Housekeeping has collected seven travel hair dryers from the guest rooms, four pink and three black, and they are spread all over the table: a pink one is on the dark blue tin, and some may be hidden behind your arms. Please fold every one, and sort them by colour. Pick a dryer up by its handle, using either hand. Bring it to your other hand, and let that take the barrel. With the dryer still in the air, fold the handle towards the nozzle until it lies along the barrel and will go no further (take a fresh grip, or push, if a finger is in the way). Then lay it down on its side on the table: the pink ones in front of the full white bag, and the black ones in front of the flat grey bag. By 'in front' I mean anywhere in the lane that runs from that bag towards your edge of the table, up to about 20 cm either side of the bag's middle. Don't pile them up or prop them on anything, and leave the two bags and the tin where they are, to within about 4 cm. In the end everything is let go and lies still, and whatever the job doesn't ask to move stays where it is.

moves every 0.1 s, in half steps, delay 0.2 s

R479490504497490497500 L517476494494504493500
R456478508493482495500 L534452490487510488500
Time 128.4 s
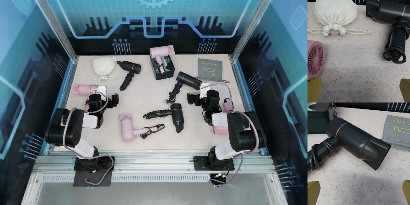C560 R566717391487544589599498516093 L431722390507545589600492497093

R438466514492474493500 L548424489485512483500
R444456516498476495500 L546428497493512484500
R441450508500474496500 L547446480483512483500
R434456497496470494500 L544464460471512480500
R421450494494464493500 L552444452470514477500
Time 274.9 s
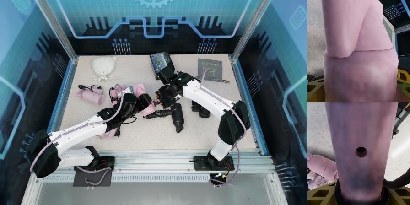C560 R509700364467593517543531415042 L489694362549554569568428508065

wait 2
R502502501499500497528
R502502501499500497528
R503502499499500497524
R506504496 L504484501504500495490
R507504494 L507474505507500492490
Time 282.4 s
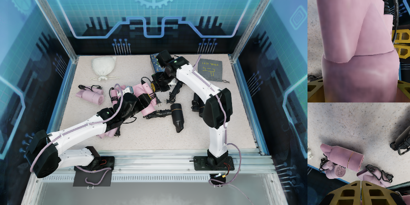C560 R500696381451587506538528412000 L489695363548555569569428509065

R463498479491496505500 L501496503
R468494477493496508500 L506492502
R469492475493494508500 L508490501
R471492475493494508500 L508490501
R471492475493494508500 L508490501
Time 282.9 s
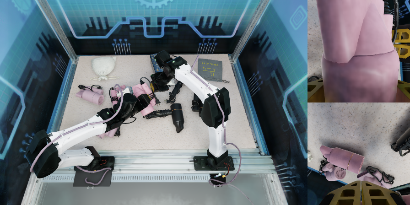C560 R499697381453588506538527411000 L488696363546555570570429510065

R469492475493494508500 L508490501
R471492475493494508500 L508490501
R471492475493494508500 L508490501
R469490475494494509500 L508490501
R471492475494494509500 L508490501
R471492475494494509500 L508490501
R494486483494492509500 L508490501
R518480492494492509500 L508490501
R541474499494492509500 L508490501
R562470506495494507500 L508492501
R562440495499496504540 L504494501
R560410479502498501540 L495500502
R554384463503498499528 L490506503498496506490
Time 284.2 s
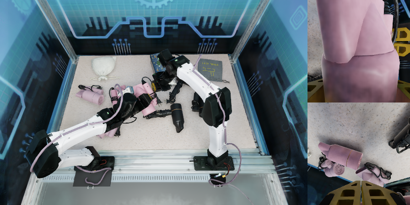C560 R502695381449586501539525411016 L490694363551552568567426507065

R555370455505500498506 L491508501498496506490
R551404460 L491508501498496506490
R548446467500500494500 L491508501498496506490
R543482479497502492500 L491508501498496506490
R539492490499502493500 L493506501499496504490
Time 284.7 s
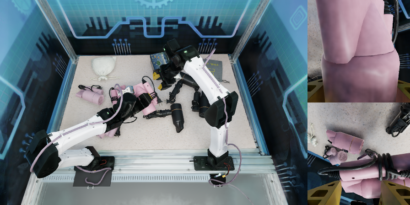C560 R505678377446584503539528412044 L490694363551552569567426507065

R534490496502502494500 L495502502
R531490497502502494500 L497498503
R529490499504502495500 L499496502
R523490501504502495500 L499496502
R515492500 L500496500
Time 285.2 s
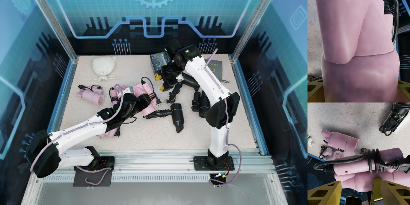C560 R507678375448585500540525412044 L489695363548554569569428509065

R508500501 L502496501
R505504504 L502496501
R502504505 L502496501
R502502505
R500502504
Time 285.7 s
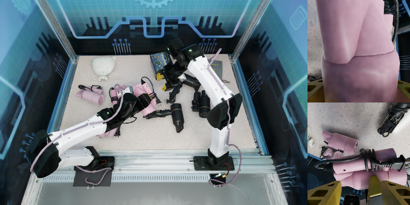C560 R509676375449586502540526412044 L489695363548554569569428509065

hold
hold
hold
R516500487507494505540 L472490495500496500490
R533498472512490507540 L442484490502490501490
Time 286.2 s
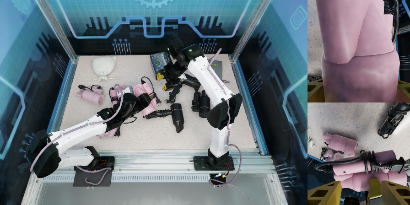C560 R510677375449586502540526412044 L489695363548554569568428509065

R548496457518484509528 L416476484503486499490
R528486473520486515510 L424482485503488499490
R517486483526482517505 L415508485499482504490
R512492486525480519500 L411536481494478509490
R516498481525478519500 L394548479493474512490
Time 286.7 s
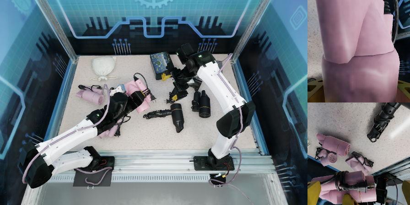C560 R519676367449586505544531416092 L480685362547547575564423508065

R507492488521482517500 L412542484494476510490
R505488487523480518500 L412538493493474508490
R507492483526480517500 L410542498490474509490
R513498477527478517500 L395552499489470511490
R507494483524482516500 L418550495489478511490
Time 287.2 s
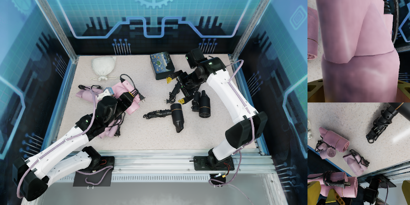C560 R525676362445583510550542424092 L465686360534548581563424518065

R506490485526480517500 L423552493485480511490
R507494481526478517500 L422556497482480512490
R516500472528478516500 L406558499480476511490
R506496479524480514500 L431552494483486510490
R509492473524480514500 L438554488480490507490
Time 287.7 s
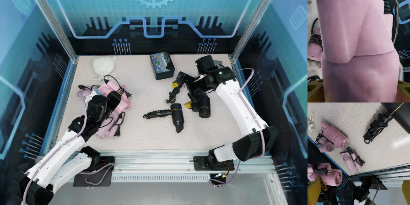C560 R532676356441579515554553435092 L447689363515552584559427534065

R513494467526478515500 L436556487476492506490
R526498452527476513500 L424560487473488504490
R513494462523478512500 L441552485477492504490
R509500456523478512500 L449550482477496499490
R512516444520476510500 L445548482475496497490
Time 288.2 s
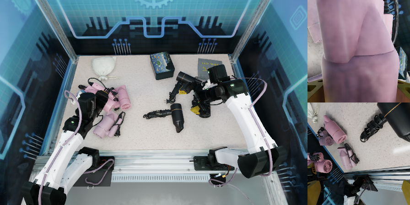C560 R539674349437574524557564449092 L431693363500560580553432551065

R521524433520478510500 L432550481473492493490
R510514448518480509500 L451540482478496496490
R504518448518478509500 L459536479482498491490
R500528446520478510500 L457530478486498486490
R506538438520478508500 L442534477483492483490
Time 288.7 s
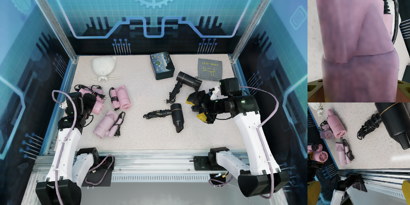C560 R544677339435570529560571464092 L417699361492569572545438564065

R499526450518480509500 L459530479486496486490
R490512472510484508500 L472538478489500485490
R486506488503486510500 L471544475492500482490
R484506496498490510500 L459556473492496477490
R484506496496492509500 L473556476490498481490
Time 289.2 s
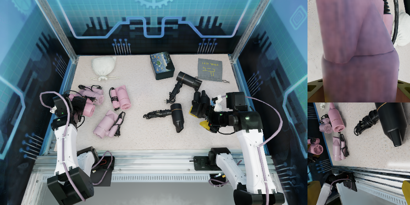C560 R547680331433567533563574476092 L404703358487573567531439573065

R486508497496492511500 L492572482494504483490
R486508497496494511500 L503588486498508484490
R489504500496494509500 L506592485500508483490
R492500503500496506500 L507596488499506487490
R496498505 L517588496504510491490
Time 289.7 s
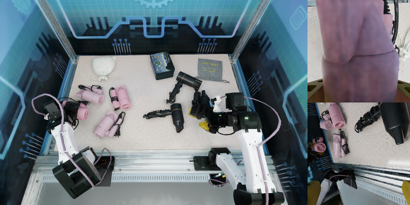C560 R545681330431565530561576476092 L395714354486577562519441578065

R499498504 L521578502507512494490
R500498504 L521570502507512494490
R500500504 L521552502507512494490
R502500505 L519542501507512494490
R500500504 L522530500505510493525
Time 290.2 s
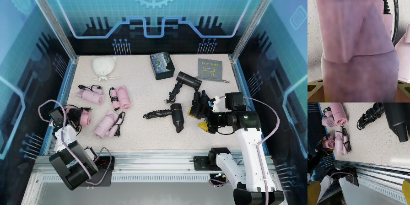C560 R545681330429564528560577477092 L394727353487578561518441579065

R500498504 L524526494503510493525
L526526489502510490522
L532536480496510488500
L536540476493510486500
L536544474491510486500
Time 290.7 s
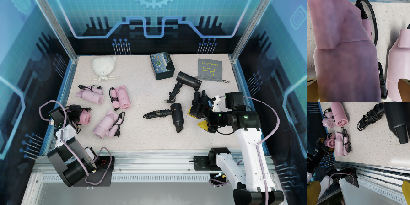C560 R545681331429564529560577478092 L392726357484573566521437575089

L534540475491508486500
L528506462492506488500
L520470450494504493500
L518452438493502495500
L531442461486510497500
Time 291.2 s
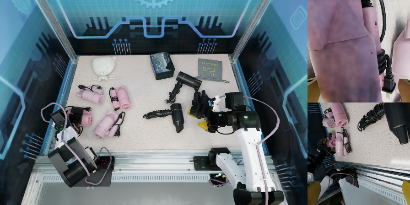C560 R545681331429564529560577478092 L396727353490574567521436574089

L546440486478520496500
L555440503474526496500
L543464496476520495500
L543480496472518500500
L551486501467520502500
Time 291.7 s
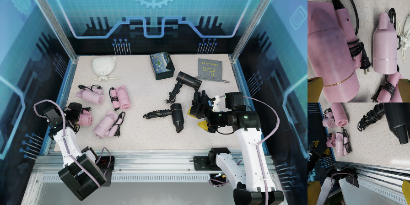C560 R545681331429564529560577477092 L401710354496573568532437570089

L558476512468522504500
L555470520470520510500
L553478519470516511500
L553486517470516511500
L554490515471514514500
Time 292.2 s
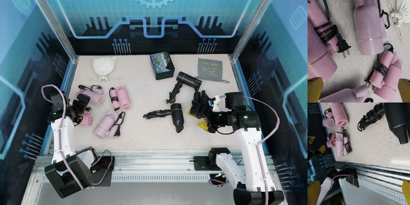C560 R545681331429564529560577477092 L413704361507580559550446568089

L554490515472512517500
L558490517475512520500
L535496505478504517500
L533496505482502519500
L540496507483504521500
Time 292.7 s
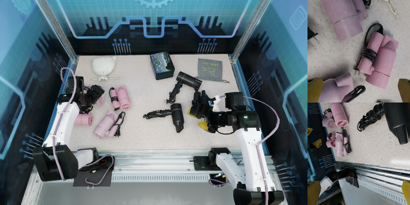C560 R545681331429564529560577477092 L428700369512586549566456561089

L558492517485512522500
L540494512486508518500
L535496510487506521500
L540496512489508522500
L558494517492514525500
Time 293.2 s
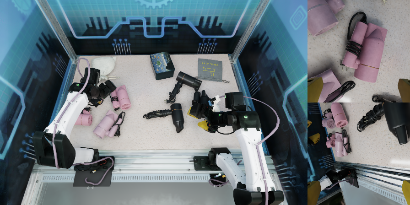C560 R545681331429564530560577477092 L439698375511589545575463554089

L539496509492508520500
L537498510494506521500
L540498512495508524500
L557500519497514525500
L541502510496510522500
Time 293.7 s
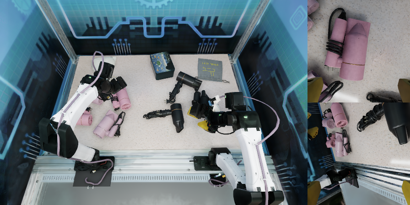C560 R545681331429564530560577477092 L453696380512589544585468543089

L537504510497510523500
L542502515499514523500
L558502521503520525500
L544504513502516522500
L542506515502516522500
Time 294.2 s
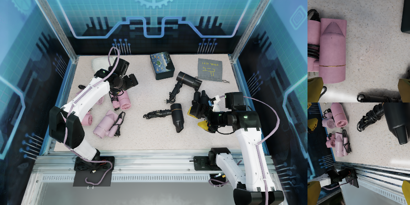C560 R545681331429564530560577477092 L467696386513589544591472530089

L548504521504516521500
L562506529506520522500
L546510519504516521500
L548512521506516522500
L552510527509518521500
